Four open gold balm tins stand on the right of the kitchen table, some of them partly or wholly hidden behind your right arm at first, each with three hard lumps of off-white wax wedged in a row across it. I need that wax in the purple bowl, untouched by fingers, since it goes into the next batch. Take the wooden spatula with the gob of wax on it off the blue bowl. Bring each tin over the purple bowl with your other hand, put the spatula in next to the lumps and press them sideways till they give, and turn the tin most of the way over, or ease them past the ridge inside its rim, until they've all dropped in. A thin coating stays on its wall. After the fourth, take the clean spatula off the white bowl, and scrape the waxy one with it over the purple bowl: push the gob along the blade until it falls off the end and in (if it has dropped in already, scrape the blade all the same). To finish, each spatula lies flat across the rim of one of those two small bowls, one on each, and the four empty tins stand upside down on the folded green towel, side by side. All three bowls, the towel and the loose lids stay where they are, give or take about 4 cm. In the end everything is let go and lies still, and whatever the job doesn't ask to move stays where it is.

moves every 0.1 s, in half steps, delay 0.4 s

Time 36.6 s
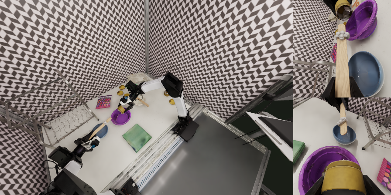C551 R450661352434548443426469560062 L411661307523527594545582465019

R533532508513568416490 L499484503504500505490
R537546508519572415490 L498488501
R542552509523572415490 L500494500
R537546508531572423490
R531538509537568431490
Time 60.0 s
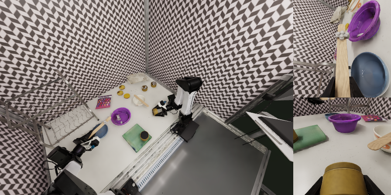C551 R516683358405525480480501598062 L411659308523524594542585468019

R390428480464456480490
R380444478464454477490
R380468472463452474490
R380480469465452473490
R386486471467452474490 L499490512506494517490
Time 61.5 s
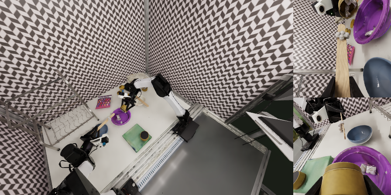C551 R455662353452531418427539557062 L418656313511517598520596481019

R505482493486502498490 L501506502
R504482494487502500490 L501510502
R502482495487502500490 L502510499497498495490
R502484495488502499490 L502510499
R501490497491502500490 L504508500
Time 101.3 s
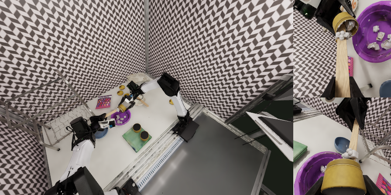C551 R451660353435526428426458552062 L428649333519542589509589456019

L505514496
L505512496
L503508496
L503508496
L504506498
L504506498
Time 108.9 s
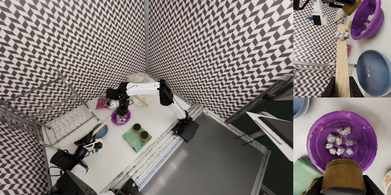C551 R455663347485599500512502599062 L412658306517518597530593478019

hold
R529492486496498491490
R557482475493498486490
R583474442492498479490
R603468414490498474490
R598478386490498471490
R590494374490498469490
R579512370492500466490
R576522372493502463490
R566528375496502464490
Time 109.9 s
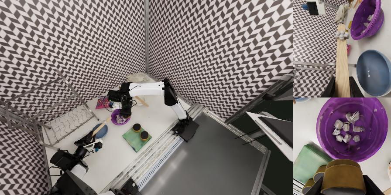C551 R464658338491600498509503600062 L412658306517518597530593478019

R559536374500502464490
R542560380501500466490
R527578382503498470490
R518586427502500477490
R508584467501502484490
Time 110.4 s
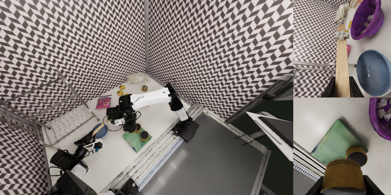C551 R475658311504600495502505600062 L412658306517518597530593478019

R507572497501506488490
R506570508502506490490
R512562510501506488490
R514554511503504488490
R512540510503504488490
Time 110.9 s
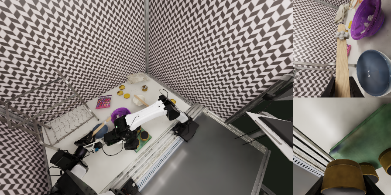C551 R479668292515599497497504600062 L412658306517518597530593478019

R509532509501504488490
R511530508501504488490
R511530508503504488490
R513528509503504488490
R513528509502504486490
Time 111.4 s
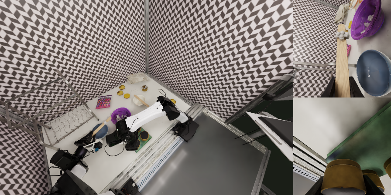C551 R480675292516599497498503600062 L412658306517518597530593478019

R513524509501504488490
R512516507502504490490
R511504504502502495490
R506498499
R504498500
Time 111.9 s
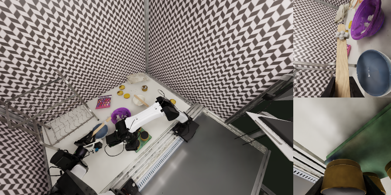C551 R479677293518598498498503600062 L412658306517518597530593478019

R504498498
hold
hold
hold
hold
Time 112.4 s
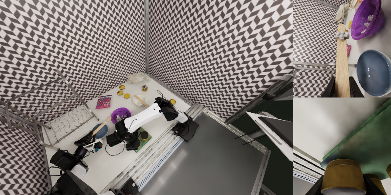C551 R481679293520598498500502600062 L412658306517518597530593478019

hold
R497506499
R497512499
R497512499498500501516
R497510499498500501516
R497510499498500501515
R497510499
R497510499
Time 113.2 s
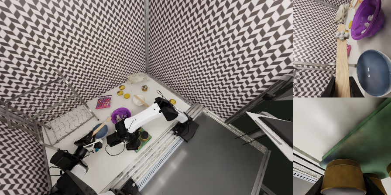C551 R481679294521598498500502600062 L412658306517518597530593478019

R497508499
R498466501501498502500
R498424505503496501500
R488418548506500517500
R479430595509504531500
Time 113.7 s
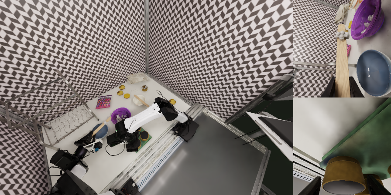C551 R481679293522598498500502600077 L412658306517518597530593478019

R496452642517512540500
R485454661522518554500
R480456656523518562500
R476460652524516564500
R476466652526514563515
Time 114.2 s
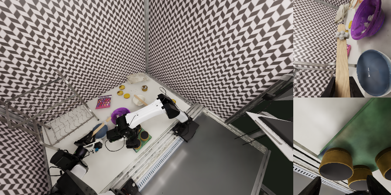C551 R482673300518598498503501600077 L412658306517518597530593478019

R475468654527514565515
R473464655530514566508
R471460656530514566500
R470456657532516567500
R469454660532516567500
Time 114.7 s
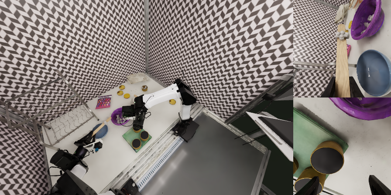C551 R486670331493599509519493598087 L412658306517518597530593478019

R471452661535516567500
R472446662535516567500
R471442661536514569500
R471436659539514570500
R473432660540514569500
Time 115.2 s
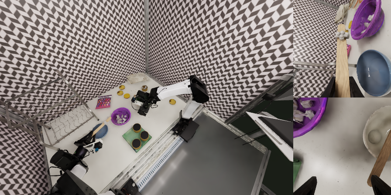C551 R491671361468591525538488592091 L412658306517518597530593478019

R474428662540514569500
R479434663542514568500
R485438661541516567500
R493446655541516562500
R495446654540516560500
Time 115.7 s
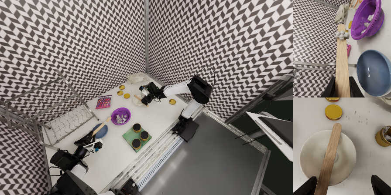C551 R495671391449574545557490582091 L412658306517518597530593478019

R499464625532516547500
R500478600526514534500
R486454567524506526500
R481436547525502524500
R479428535523500520500
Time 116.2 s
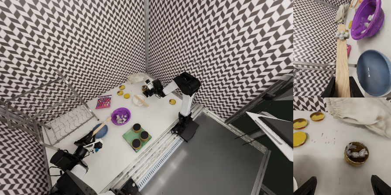C551 R500677419442554561571497570091 L412658306517518597530593478019

R481432529519500517500
R484440528519500515500
R486444527518502514500
R488450521515502513500
R494464514511502508500
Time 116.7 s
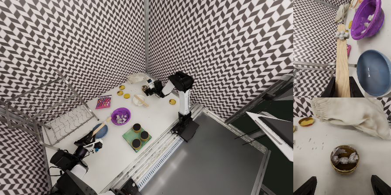C551 R501681426441548565574500567091 L412658306517518597530593478019

R497476508506500504500
R500486504
R501488502
R500492500
R499496498
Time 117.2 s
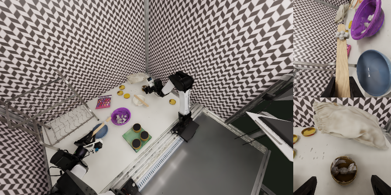C551 R499675429439540568574500567091 L412658306517518597530593478019

hold
R501504497
R501504497
R501504497
R501504497
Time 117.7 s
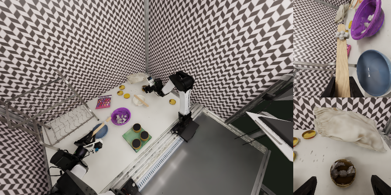C551 R499673430438538569575500567091 L412658306517518597530593478019

R501504497
R501504497
R501504497
R499504498
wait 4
R490502512507502505500
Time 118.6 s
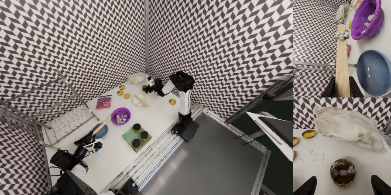C551 R499673430439539569574500567091 L412658306517518597530593478019

R480504523512502510500
R472526534515502513500
R467552538512502512500
R469564533510502511500
R472560525509502509500
R480544519506502508500
R486536511505502506500
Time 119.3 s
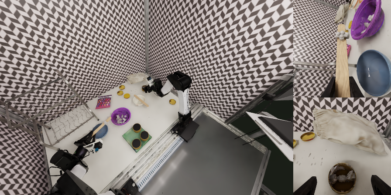C551 R497676433438535570574499567091 L412658306517518597530593478019

R493522508503504505500
R495516503
R496510502
R498510501
R501512502
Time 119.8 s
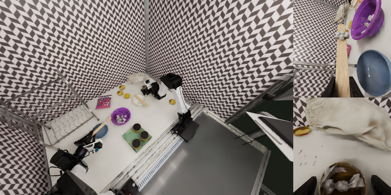C551 R493687437436532570574499568091 L412658306517518597530593478019

R501514502
R501514502
R501510502
R501504502
hold
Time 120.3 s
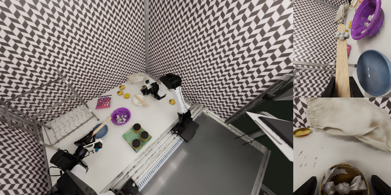C551 R492687437436531570574500567091 L412658306517518597530593478019

hold
hold
R501504497
hold
hold
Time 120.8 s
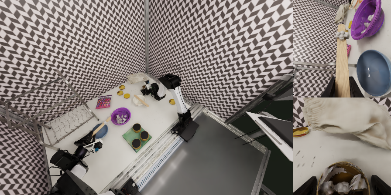C551 R492688437437530571575500566091 L412658306517518597530593478019

hold
R501502497500498500460
R499502498500498500460
R499502498500498500460
R501502497499500498460
R501502497499500498460
R502502499499500498460
R510512480489492483490
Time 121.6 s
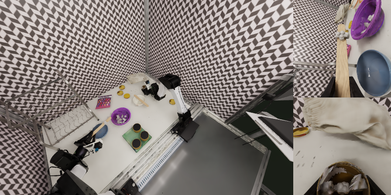C551 R492688437437530572575500566064 L412658306517518597530593478019

R521522461478486468490
R532526447468474449490
R540530436460466432490
R545526438458462427490
R549520441459460424490
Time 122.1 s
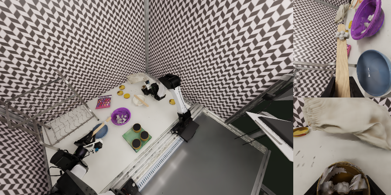C551 R492688437437532571575499567064 L412658306517518597530593478019

R553516439458460423490
R557510434458458423490
R564504431456456419490
R571496427455456417490
R580488426454456411490
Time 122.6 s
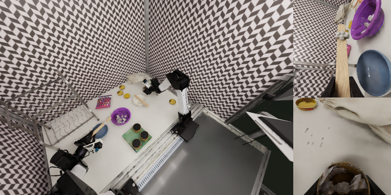C551 R496686431443563553559487580064 L412658306517518597530593478019

R583486424453454407490
R586494420450452402490
R589496414446452397490
R571500432451454404490
R552500452457456412490
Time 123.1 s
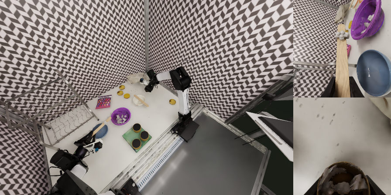C551 R501681428467590529531481593064 L412658306517518597530593478019

R533514471469468435490
R523524482478480455490
R531528476482490471490
R529524477486494480490
R529512477489496486490
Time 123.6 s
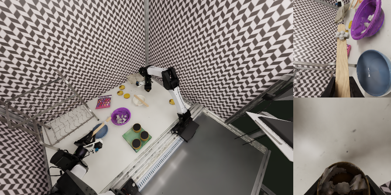C551 R503681426507599509499491600064 L412658306517518597530593478019

R527506478489498487490
R526504476488498488519
R526504476488498488519
R526504476488498488518
R526504476488498488500
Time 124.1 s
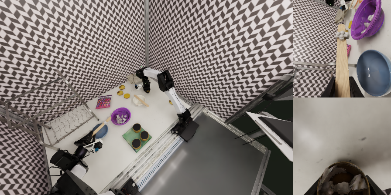C551 R502686426517598506492495600064 L412658306517518597530593478019

R525504479490498489500
R522504481491500491500
R502484490494498510500
R479462499496496529500
R460454509499494554500
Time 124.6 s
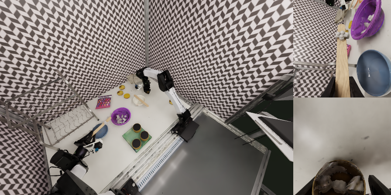C551 R503686425519598505492497600082 L412658306517518597530593478019

R444442523504494576500
R437430531507496601500
R428428535509494618500
R431436531509494624500
R432440533511492628500
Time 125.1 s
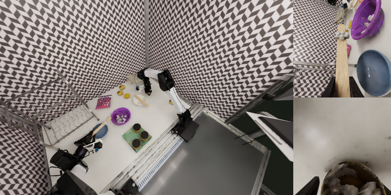C551 R505688421514599497489505599082 L412658306517518597530593478019

R435440531511492628500
R438432532514492629500
R447426533516492628500
R454418533519492626500
R465426528516492615500
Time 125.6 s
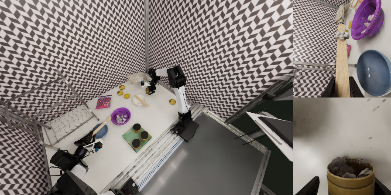C551 R504686421459591492491505599082 L412658306517518597530593478019

R476444519511492601500
R485472505505494573500
R494484496499496549500
R494470505505494533500
R494464510507494523500
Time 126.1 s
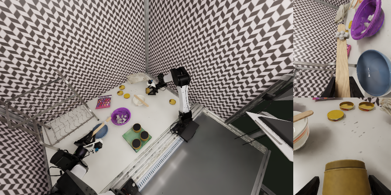C551 R502686422413549493493502600082 L412658306517518597530593478019

R495468507506496517500
R496470506505496515500
R495472504506496513500
R497474504506496513500
R499478503504496509500
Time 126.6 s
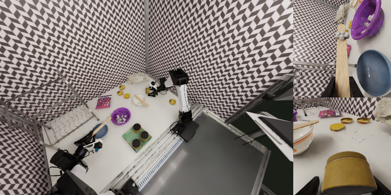C551 R502688421405530492493503600082 L412658306517518597530593478019

R499484503503498507500
R498490501
R498494501
hold
hold
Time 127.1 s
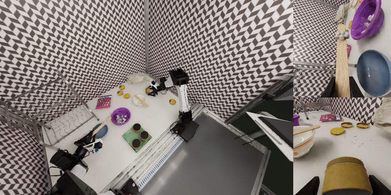C551 R502686422404526492492501600082 L412658306517518597530593478019

hold
R500500500499500498460
R500500500500500500460
R500500500500500500460
R501498502502500499460
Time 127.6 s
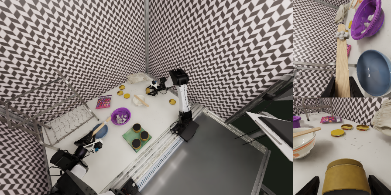C551 R501685422403524491491501600082 L412658306517518597530593478019

R500498500502500499460
R500498500500500500460
R497472495504498500490
R495446489510498502490
R479412461510488502490
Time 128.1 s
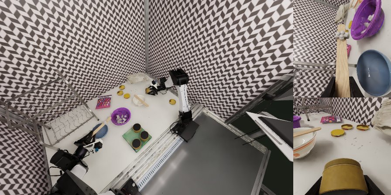C551 R502685422403524491491501600062 L412658306517518597530593478019

R463388438511482499490
R440394409503470496490
R428416384492462493490
R424446375483458488490
R424458375478456486490
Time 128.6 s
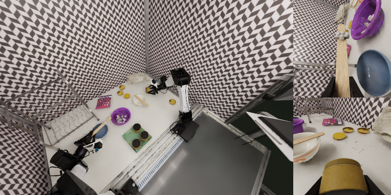C551 R501678420403524490490499599062 L412658306517518597530593478019

R424462375478456486490
R424464375480454485490
R424472372477452485490
R425484374475452481490
R426502371471452476490 L500490513503492512490
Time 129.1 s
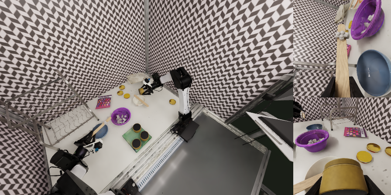C551 R485664399410527465464503593062 L412658306517518597530593478019

R432508369472454474490 L502480526509484522490
R429508372475454476490 L521474539514482529490
R428506375479454479490 L538470546518484529490
R434508401484464486490 L542482540515490522490
R446510422489472492490 L539492530511494513490
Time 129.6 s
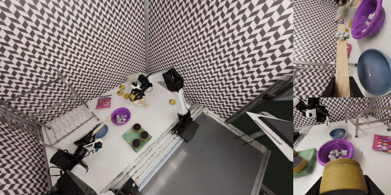C551 R467659375429529435437515576062 L412657307514518597528594479019

R475506454490484494490 L517496516507494505490
R491500482493494495490 L505500506504494503490
R502498495493498495490 L496502502503494501490
R503498496493500495490 L497506499
R501500497494500496490 L500506500
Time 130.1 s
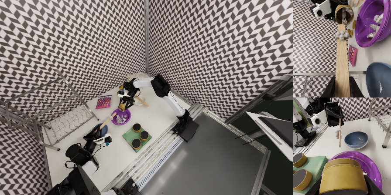C551 R451660355451529418421523556062 L421655314510513599516598485019

R500500500494500496490 L500508500
R500500500495500498490 L500510500
L503508501
L503506501
hold
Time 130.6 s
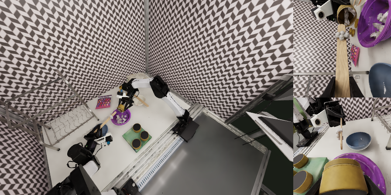C551 R450660352454529416419525553062 L421654315508511599513598488019

hold
hold
hold
hold
hold
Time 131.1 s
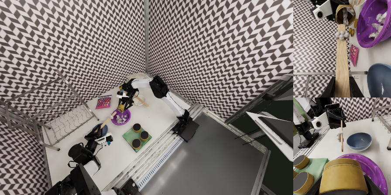C551 R450660352454528416419527553062 L422655315507511599515598488019

L501496506504494500490
L503492514507490501490
L517496525508488498490
L525496532510488497490
L525500532510490497490
L520500528507490497490
L512500521505492497490
L510500515502494499490
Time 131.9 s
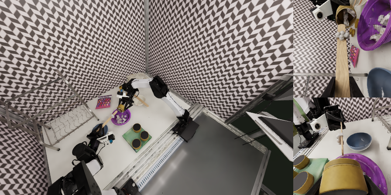C551 R450660352454528416419527553062 L424656318505510599516598489019

L504494509
L501486506499498498490
L498480505500498500490
L495474504
L501472515
